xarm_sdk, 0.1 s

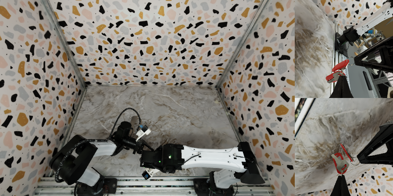R 109 -23 157, 44 1 -90, 67 66 34, 2. L 143 22 132, -31 -94 -14, -62 8 78, 2. Camera -121 57 875, 64 -1 -76, 0 -100 2
right.set_servo_cartesian([108.7, -23.4, 156.9, 159.3, 16.6, 128.3])
right.set_gripper_position(14)
left.set_servo_cartesian([142.6, 21.9, 131.6, 100.3, -37.3, -24.5])
left.set_gripper_position(15)

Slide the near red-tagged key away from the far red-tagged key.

right.set_servo_cartesian([110.0, -35.7, 147.6, 165.7, 26.4, 138.0])
right.set_gripper_position(0)
left.set_servo_cartesian([135.4, 11.8, 137.7, 97.4, -31.4, -27.9])
left.set_gripper_position(0)
